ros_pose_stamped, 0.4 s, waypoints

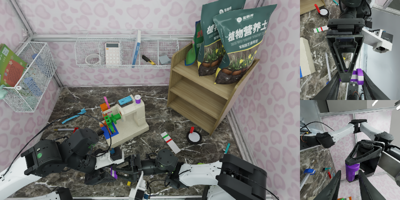R 82 73 236, -14 98 11, 16 -9 98, 40. L 74 83 243, -3 -61 -79, -98 -14 14, 43. Camera -122 -55 879, 64 0 -77, -1 -100 -1
right_pose: {position: {x: 0.0825, y: 0.0726, z: 0.2359}, orientation: {x: 0.000, y: -0.667, z: -0.737, w: 0.107}}
right_gripper: {position: 0.0404}
left_pose: {position: {x: 0.0739, y: 0.0831, z: 0.2428}, orientation: {x: 0.730, y: -0.603, z: 0.193, w: 0.259}}
left_gripper: {position: 0.0430}

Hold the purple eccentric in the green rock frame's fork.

right_pose: {position: {x: 0.0823, y: 0.0722, z: 0.2385}, orientation: {x: 0.001, y: -0.664, z: -0.740, w: 0.105}}
right_gripper: {position: 0.0395}
left_pose: {position: {x: 0.0740, y: 0.0823, z: 0.2432}, orientation: {x: 0.728, y: -0.604, z: 0.194, w: 0.260}}
left_gripper: {position: 0.0000}
